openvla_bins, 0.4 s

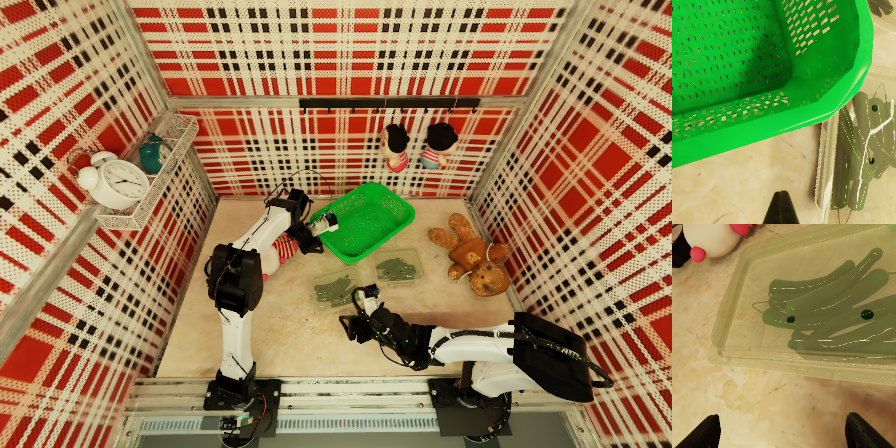R 48 277 816, -62 -7 78, 78 -5 62, 72. L -53 89 916, 50 54 67, 39 55 -74, 0. Camera 880, 1 -64 -77

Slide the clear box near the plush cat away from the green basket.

126 129 129 127 128 127 193 133 126 130 124 131 133 0
